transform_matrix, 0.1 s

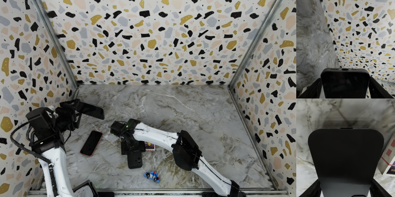R 222 124 33, -1 -2 -100, 14 -99 2, 74. L 308 364 303, 92 -26 -29, 27 -9 96, 71. Camera -138 62 889, 65 -1 -76, 0 -100 1
right matrix: 0.990 0.137 -0.008 0.222 0.137 -0.990 -0.018 0.124 -0.010 0.017 -1.000 0.033; gripper: 0.074
left matrix: 0.270 0.272 0.924 0.308 0.963 -0.088 -0.256 0.364 0.011 0.958 -0.286 0.303; gripper: 0.071

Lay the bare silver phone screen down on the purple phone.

right matrix: 0.990 0.140 -0.006 0.219 0.140 -0.990 -0.014 0.123 -0.008 0.014 -1.000 0.026; gripper: 0.055
left matrix: 0.271 0.272 0.923 0.308 0.963 -0.088 -0.256 0.364 0.012 0.958 -0.286 0.303; gripper: 0.055
